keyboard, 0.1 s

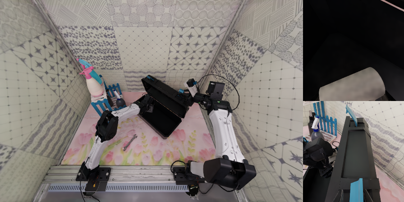R 188 445 429, -68 34 66, 65 -14 74, 22. L -30 746 540, 13 78 61, 97 1 -22, 66. Camera 802, 0 77 64, 100 0 0

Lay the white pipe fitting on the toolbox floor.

R> x1 L> f4 x41
